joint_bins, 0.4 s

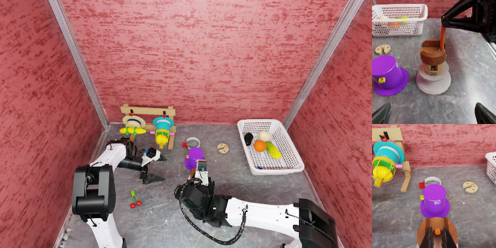R joints 68 97 64 -10 63 40, 291 11 204, 95 -2 -30, -2 -100 0, 8. L joints 4 107 76 -69 70 101, 322 166 171, 0 -94 -35, -100 0 0, 88. Camera -97 72 888, 69 0 -72, 1 -100 2

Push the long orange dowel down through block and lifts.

129 131 123 134 128 129 0 128 128 128 128 128 128 247
